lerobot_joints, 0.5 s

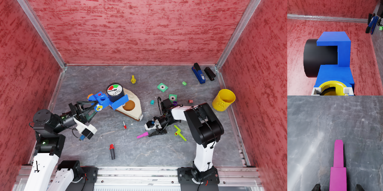R joints 23 112 52 -27 -56 -88, 222 -62 20, -30 76 -58, 93 38 1, 34. L joints 1 40 33 9 59 84, 230 163 331, 53 -85 1, -5 -4 -100, 36. Camera -83 -38 924, 52 1 -85, 1 -100 -1
{"right_j1.pos": 23.3, "right_j2.pos": 111.6, "right_j3.pos": 52.1, "right_j4.pos": -27.5, "right_j5.pos": -55.8, "right_j6.pos": -87.6, "right_grip.pos": 36, "left_j1.pos": 1.5, "left_j2.pos": 39.6, "left_j3.pos": 33.1, "left_j4.pos": 8.8, "left_j5.pos": 59.2, "left_j6.pos": 84.2, "left_grip.pos": 38}

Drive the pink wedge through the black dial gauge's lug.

{"right_j1.pos": 23.9, "right_j2.pos": 111.6, "right_j3.pos": 50.4, "right_j4.pos": -23.4, "right_j5.pos": -55.8, "right_j6.pos": -85.1, "right_grip.pos": 35, "left_j1.pos": 1.5, "left_j2.pos": 39.6, "left_j3.pos": 33.1, "left_j4.pos": 8.8, "left_j5.pos": 59.2, "left_j6.pos": 84.2, "left_grip.pos": 0}
